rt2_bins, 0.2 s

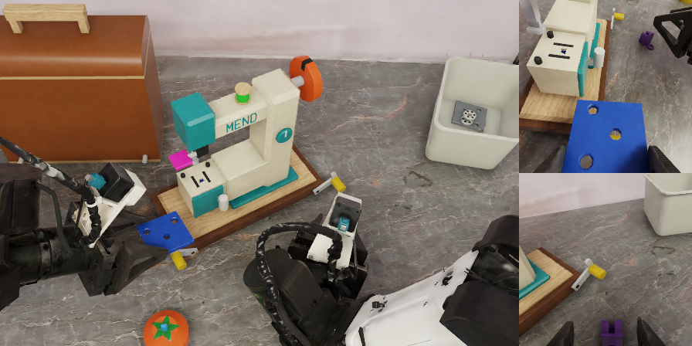R 321 -136 74, 91 -32 -25, -34 -94 -4, 45. L 289 120 100, 43 -75 -50, -83 -55 11, 58. Camera -29 0 681, 59 -4 -81, -2 -100 4

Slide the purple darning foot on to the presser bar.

0 127 128 128 126 125 129 127 127 122 119 130 135 128 124
